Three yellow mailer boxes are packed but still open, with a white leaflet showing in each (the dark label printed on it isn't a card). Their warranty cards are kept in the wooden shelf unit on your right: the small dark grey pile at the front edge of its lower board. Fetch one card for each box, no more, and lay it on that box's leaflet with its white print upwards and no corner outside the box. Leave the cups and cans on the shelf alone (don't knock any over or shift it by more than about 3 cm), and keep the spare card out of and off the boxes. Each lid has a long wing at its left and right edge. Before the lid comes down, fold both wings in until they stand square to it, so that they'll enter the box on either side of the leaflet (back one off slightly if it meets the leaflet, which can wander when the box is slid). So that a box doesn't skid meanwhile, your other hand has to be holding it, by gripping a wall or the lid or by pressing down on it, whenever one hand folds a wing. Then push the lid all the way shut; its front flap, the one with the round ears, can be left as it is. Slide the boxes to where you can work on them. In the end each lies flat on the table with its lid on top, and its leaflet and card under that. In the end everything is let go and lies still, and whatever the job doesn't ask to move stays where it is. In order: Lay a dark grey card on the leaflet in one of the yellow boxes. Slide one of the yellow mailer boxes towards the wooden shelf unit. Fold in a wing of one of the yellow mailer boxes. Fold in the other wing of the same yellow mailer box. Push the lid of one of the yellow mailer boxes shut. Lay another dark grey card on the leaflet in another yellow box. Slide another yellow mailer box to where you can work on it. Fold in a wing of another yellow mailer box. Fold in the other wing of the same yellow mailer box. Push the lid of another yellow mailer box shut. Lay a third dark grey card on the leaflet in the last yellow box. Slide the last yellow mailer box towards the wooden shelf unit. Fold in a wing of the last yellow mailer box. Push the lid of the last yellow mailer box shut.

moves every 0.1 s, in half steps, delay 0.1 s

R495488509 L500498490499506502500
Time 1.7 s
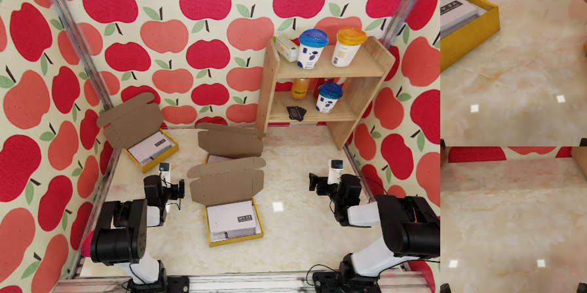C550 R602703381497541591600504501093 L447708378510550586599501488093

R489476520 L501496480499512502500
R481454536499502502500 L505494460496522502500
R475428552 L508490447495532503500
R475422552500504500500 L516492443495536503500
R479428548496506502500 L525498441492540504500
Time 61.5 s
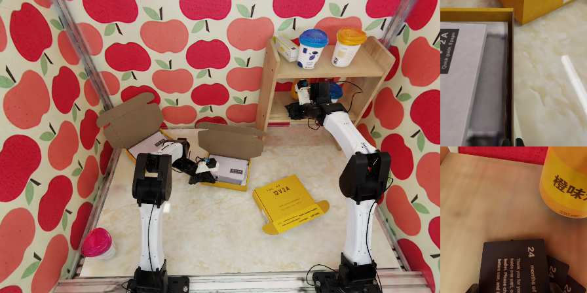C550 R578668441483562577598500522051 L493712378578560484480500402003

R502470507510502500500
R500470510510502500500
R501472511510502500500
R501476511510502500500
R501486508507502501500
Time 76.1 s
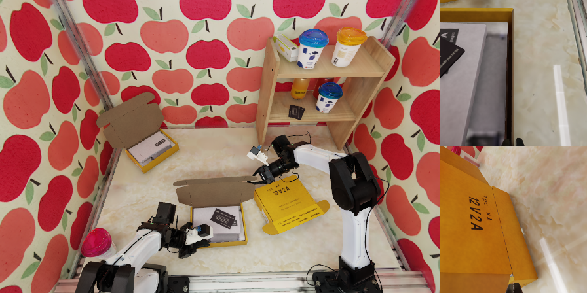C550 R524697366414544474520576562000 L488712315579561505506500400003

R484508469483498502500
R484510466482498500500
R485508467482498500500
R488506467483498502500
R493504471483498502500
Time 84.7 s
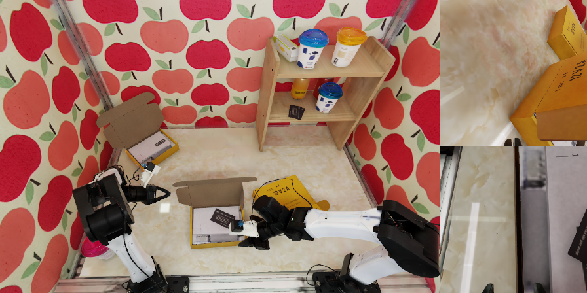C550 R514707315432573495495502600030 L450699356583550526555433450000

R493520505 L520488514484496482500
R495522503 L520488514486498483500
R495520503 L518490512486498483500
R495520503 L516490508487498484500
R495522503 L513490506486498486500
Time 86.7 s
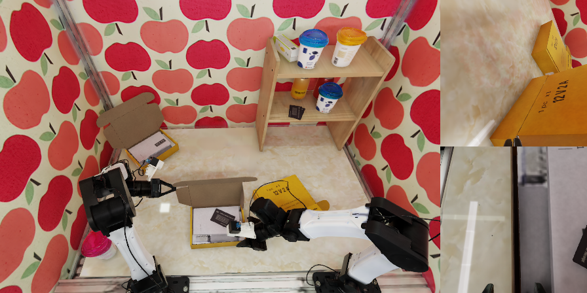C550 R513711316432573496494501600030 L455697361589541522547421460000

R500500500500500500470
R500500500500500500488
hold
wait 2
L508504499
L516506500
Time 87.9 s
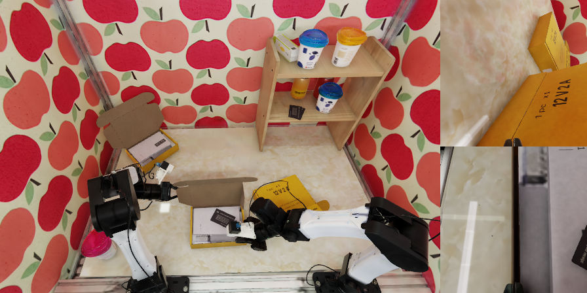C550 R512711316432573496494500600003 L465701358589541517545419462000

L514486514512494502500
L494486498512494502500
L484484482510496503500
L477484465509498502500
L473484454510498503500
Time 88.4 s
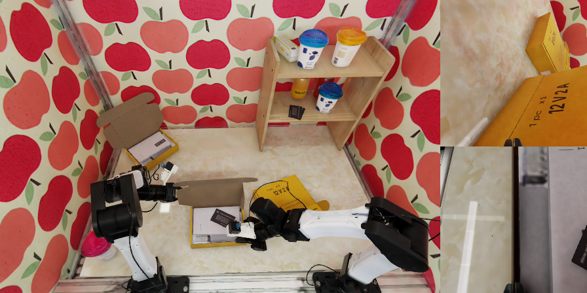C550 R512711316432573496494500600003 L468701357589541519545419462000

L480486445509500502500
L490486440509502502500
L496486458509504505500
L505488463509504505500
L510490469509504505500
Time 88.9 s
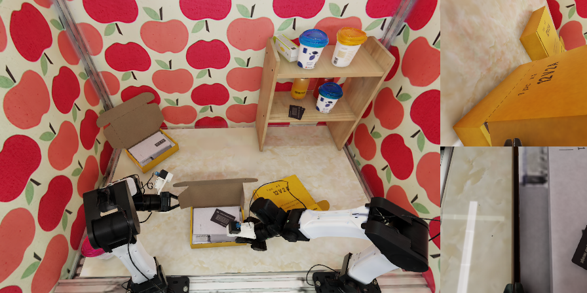C550 R512711316432573496494500600003 L466699348589540521545419462000

L511494468506502505500
L507494479506502505500
L506496487506502505500
L508496491506500505500
L512496492506500505500
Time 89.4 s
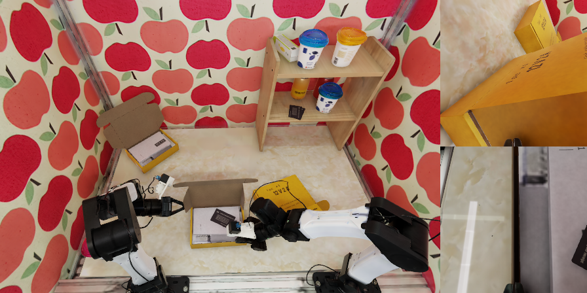C550 R512711316432573496494500600003 L468699343589540521545419462000

L514496493506500505500
L508496499509500505500
L506498502507500504500
L505496504507500504500
L503496505507500504500
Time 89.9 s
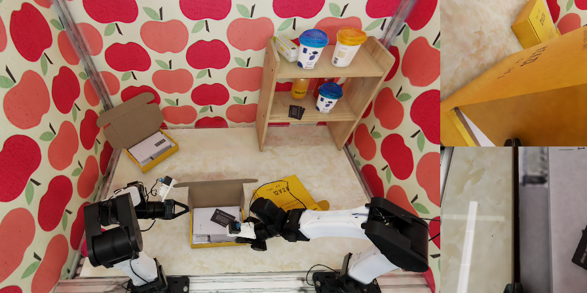C550 R512711316432573496494500600003 L470699340589540520545419462000

L501494506507498504500
L498494506507498504500
L498494506507498504500
L498494506507500504500
L498494506507500504500
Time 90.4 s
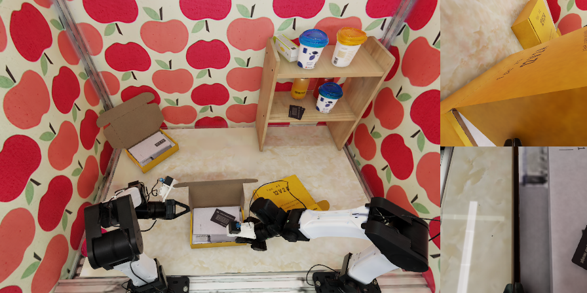C550 R512711316432573496494500600003 L471699340589541520545419462000

L499496504506500502500
L499498504
hold
hold
hold
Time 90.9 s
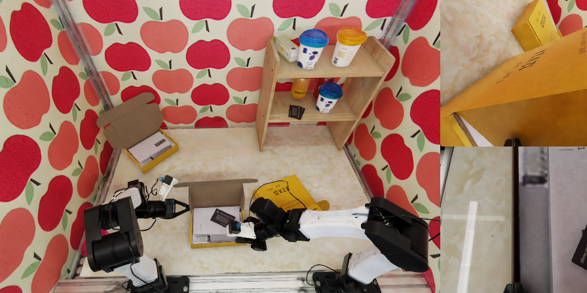C550 R512711316432573496494500600003 L471698341589541522546421460000

hold
R499500502498500499522 L490500500
R499498502498500499522 L480498502
R496484502500498500516 L469490519499502502500
R493466505503496503500 L459484534495504503500
R495436509505496504500 L464476550491508505500
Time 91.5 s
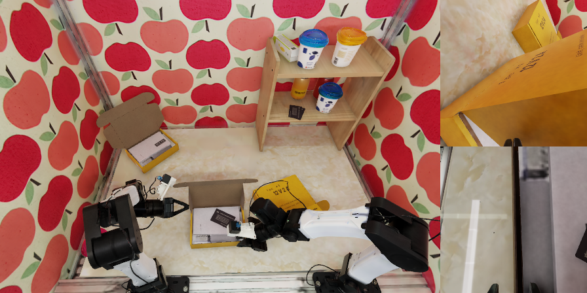C550 R513712315433574495496503600023 L469697342589541522546421459000

R501410511506498508500 L472474552486510507500
R502416510506498508500 L485484531485508506500
R514420517508504506500 L493486528482508506500
R526428522507510504500 L501488527478508508500
R529430524507514504500 L500488534478508508500
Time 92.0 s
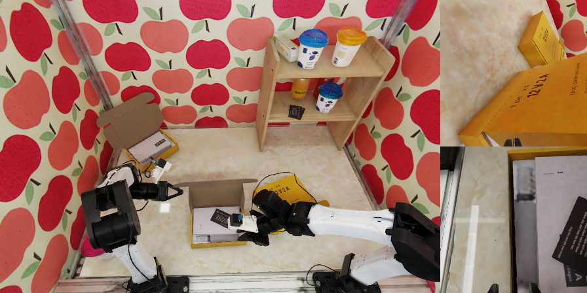C550 R514699317432573497498503600023 L463691354588544519547422458000

R532420537511520506500 L508486540477506509500
R534420546512526507500 L515488541471506513500
R531436544512524505500 L517494532473504511500
R534436546512526505500 L530492530472504516500
R538434552512528505500 L541494526468502517500
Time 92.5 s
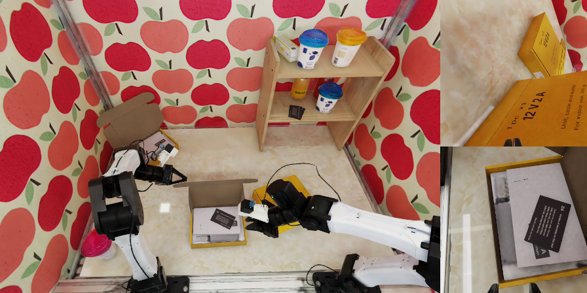C550 R520687322430571507512501599023 L467686364586550511550423460000

R544430562512534507500 L559492523467504522500
R548426568515538510500 L568494517465502523500
R548432571515540510500 L568498502466498526500
R550438575515542507500 L566500495466496526500
R549442579515542507500 L565500486469494529500
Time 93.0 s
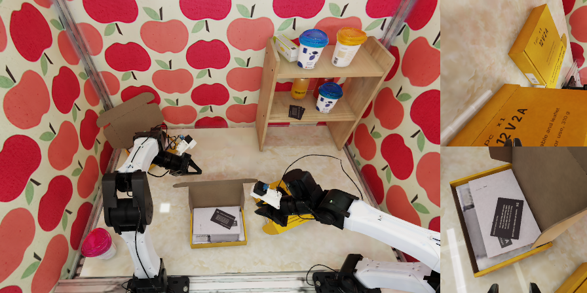C550 R528678331430568523531500595023 L480681368581558500555424466000

R551444583515544507500 L564494485473494527500
R552448584514544509500 L562492478476492527500
R553450587514546509500 L559486476480492528500
R551454589515546507500 L554486472483490527500
R549454592516546508500 L551482472487490525500
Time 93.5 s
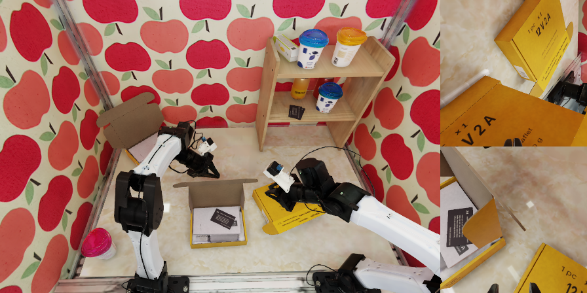C550 R539673346439566545559500581023 L498680362572568487565427478000

R547458598518548507500 L538494466492490519500
R547462603518548507500 L528504463496490515500
R546464605518548507507 L511514449500492510500
R547462606518550507507 L501518439504492508500
R547460606519550505508 L499522435505494507500
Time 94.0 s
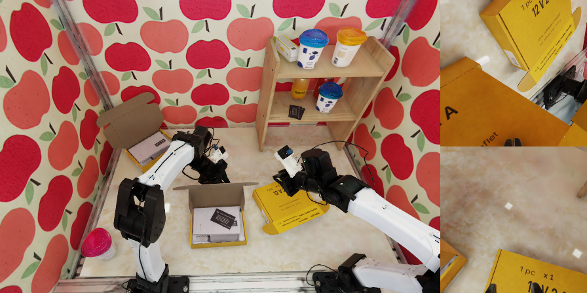C550 R547672359452565559578501562026 L507679352567572482571431485000

R547460606519550505505 L501524436509494505500
R549460607519550502508 L502534444509496505500
R550462609517550501506 L502544447507494504500
R550460609517550501508 L503552456507494504500
R553460606517550501505 L503556461509494502500
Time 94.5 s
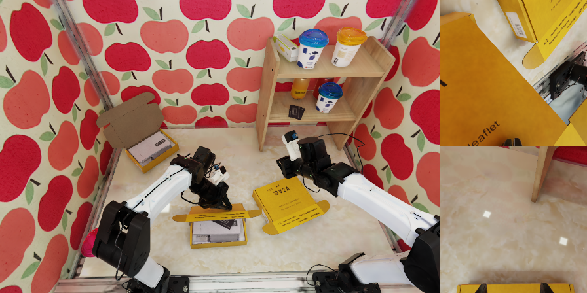C550 R556672378473564572594502534040 L507686333566573481572432486000

R554460604517552498507 L504560470512494502500
R554458604515552497505 L506564477512494502500
R555456603514552496507 L506570487512494502500
R559460598512552495505 L508574496513494500500
R560462591509552492507 L505572507513494500500
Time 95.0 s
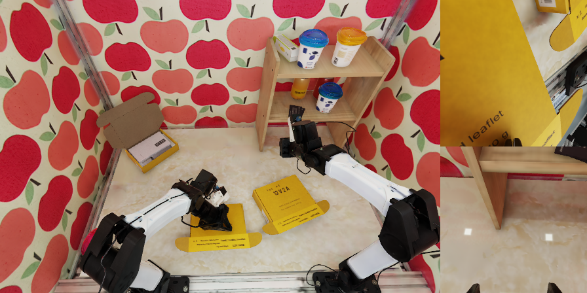C550 R562670395492562578600502508050 L507698321565573480573432487000

R561464586508550491505 L505566512514494501500
R558464587506544489507 L502548520513496503500
R558466584503536490505 L499540520511496506500
R555470581503526490500 L495530519508496509500
R550478578502516488500 L490526515505496512500
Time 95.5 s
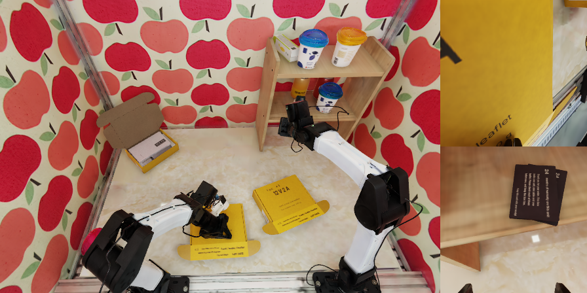C550 R570664415514560579598502481061 L507709319565574483573433487000

R542486566500510490500 L485528511504496514500
R533490558500506490500 L484530507501496514500
R526494550500502490500 L481532505502494517500
R522494549500500490500 L478534505500494518500
R518494541500498490500 L481516508501496514500
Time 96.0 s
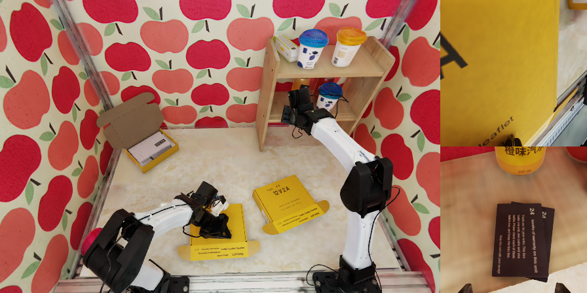C550 R575663427519560578597502474061 L507710319564575483574434486000

R518496535500498490500 L484496510502496510500
R514496524500496490500 L487476513505498507500
R511494522500496490500 L490460515505498504500
R510494519500496490500 L496450520508500499500
R510492519503498490500 L499454520508500499500
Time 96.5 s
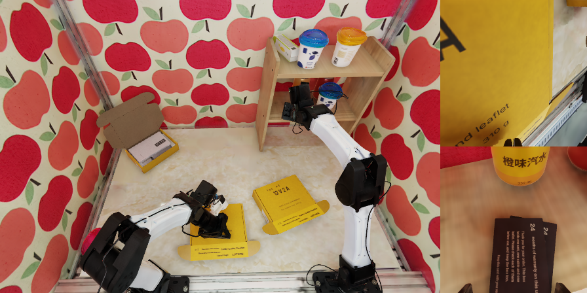C550 R576663432519561577597502474061 L506707319564575483574434487000

R513494516503498490500 L499464514507500498500
R511494515502498491500 L498476512
R513494519502498491500 L498478512
R512494520502498491500 L500476513
R512494520503498490500 L500470516505502497500
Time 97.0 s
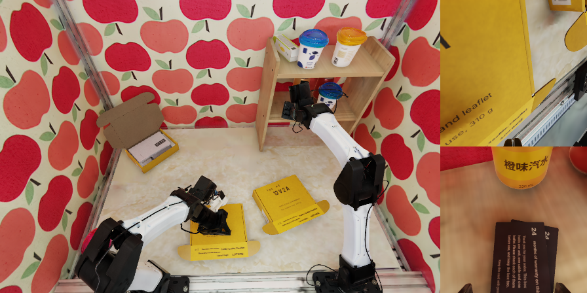C550 R577663433519561577597502475061 L506702319564575484574434487000

R513496519503498490500 L502470517507502495500
R513494516503498490500 L501476514505502497500
R515492520503498490500 L501482511507500498500
R512490523505498491500 L501486511506500499500
R512490520504498493500 L500488513507500498500
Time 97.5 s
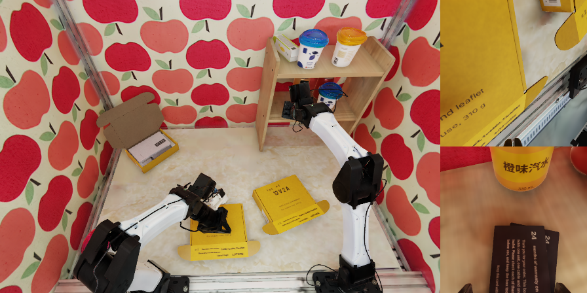C550 R577664434519561577597501475061 L506699320565574484573433486000

R511494515502498491500 L500490513
R511494512502498491500 L501492514
R511494512502498491500 L501492511
R510494513502498491500 L501494511
R510494510502500491500 L501498506
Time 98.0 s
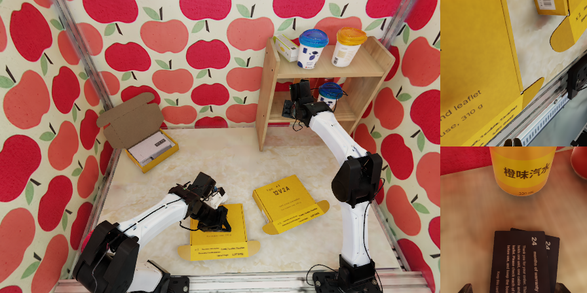C550 R577663436519561577597501475061 L506698321566574485573433485000

R508496506502500494500 L499500504
R506498502
R504496501
R504496501
R503498503
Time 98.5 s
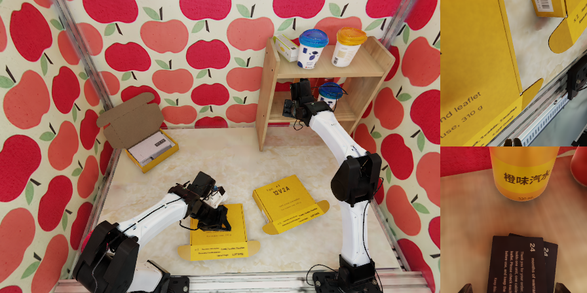C550 R578663437520560578597498476061 L506698321566574486572433484000

hold
hold
hold
hold
hold
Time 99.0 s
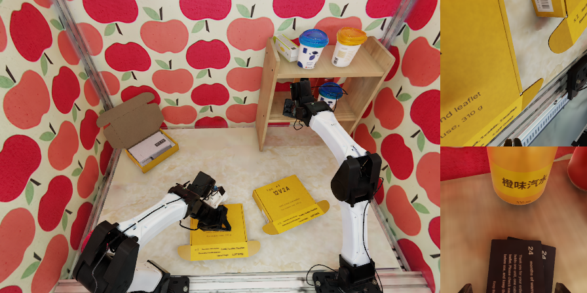C550 R578662437521559578597498476061 L506698321566574486572433484000

R500504497
R501504498 L491500508503500503500
R500504500 L483502514506502502500
R502502504 L465502530510504503500
R502504507 L451504537513506506500
R504506508 L439508546516508508500
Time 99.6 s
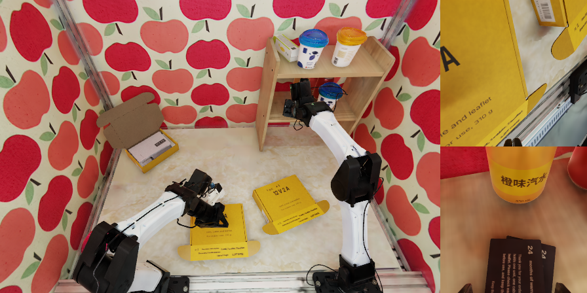C550 R579663437521559578597498476061 L503697326566575490573434482000

R501508511500502500500 L433514543518512510500
R500508513 L432516542518514510500
R499506514 L432514542518516510500
R501500514 L432512542518518510500
R503494513 L433512543518518510500
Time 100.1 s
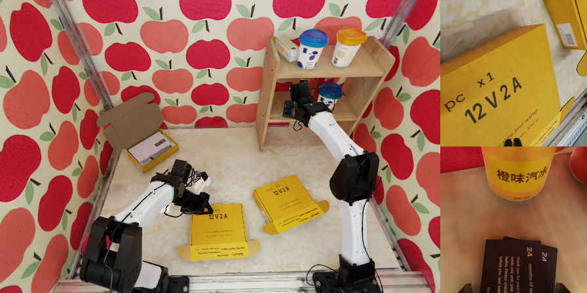C550 R579666438522560577597497475061 L489698338562578501575440472000

R503494513 L433514541518518510500
R501496511502502501500 L433514541519516508500
R500496510 L434514542519516508500
R499496507 L436512543518516507500
L438512544518516507500
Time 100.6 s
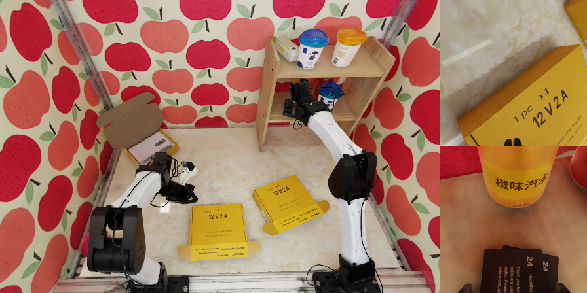C550 R580666440522559578597497474061 L474698350558581510577450460000

L436512546518516507500
L438512544518516507514
L439514546518516507506
L441514547518514507500
L441514547516514506500
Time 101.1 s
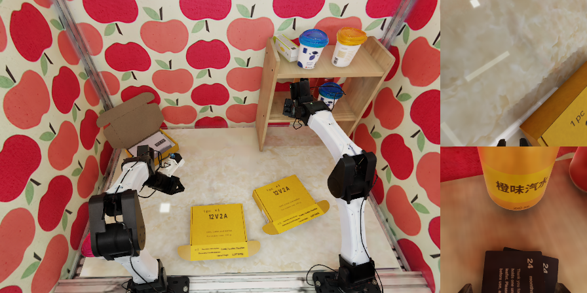C550 R580665440522559578597498474061 L460699362555581520577461449006

L439514549517514504506
L440514551517514504506
L441514550517514504507
L444512552520514504505
L444512552522512502506
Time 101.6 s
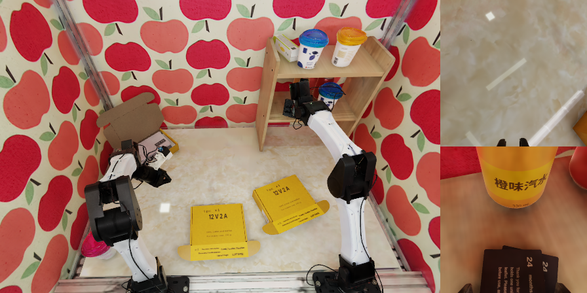C550 R580665440522560577596498474061 L445700373551582527576472441010

L444512555522512502500
L445512558521512499506
L448510561523514498505
L449510559523514498506
L451510556521514497500
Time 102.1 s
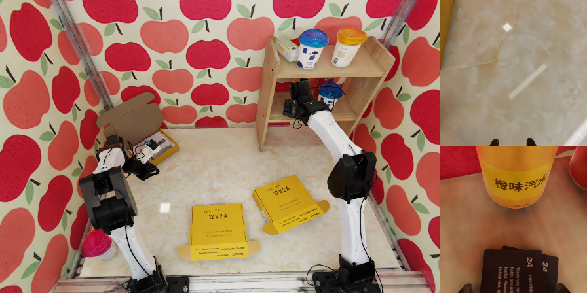C550 R580665440522560577596498474061 L431701385547580537575486435019

L474510538517512496500
L479510532514510493505
L486510527511510493505
L482510532511508493500
L485512524509506492500
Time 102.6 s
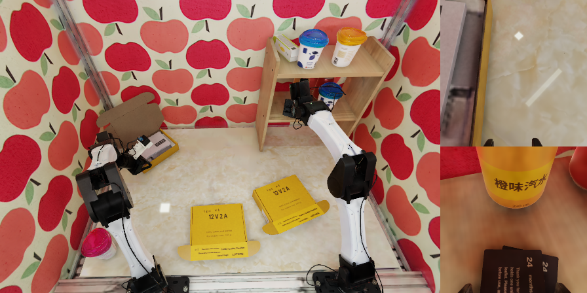C550 R580665440522560577596498474061 L421701394546577544572496431026

L493514518505506491500
L496514517505506491500
L499512517505506491500
L501514511503506490500
L500514510503504490500
